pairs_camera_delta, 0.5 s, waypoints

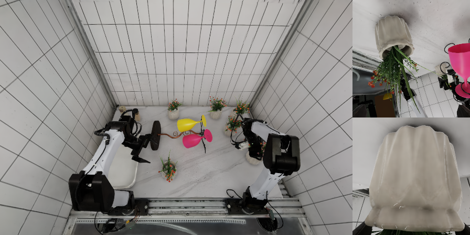R 500 208 858, 57 68 46, 36 -71 60, 86. L -124 176 728, 66 52 55, 36 -86 37, 93. Camera 878, 1 -65 -76

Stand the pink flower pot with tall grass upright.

R: position x=+1 y=+7 z=+8 rotation rx=-1.6 ry=-0.3 rz=-0.4 grip=-7 | L: rotation rx=-0.1 ry=-0.1 rz=+0.0 grip=+1
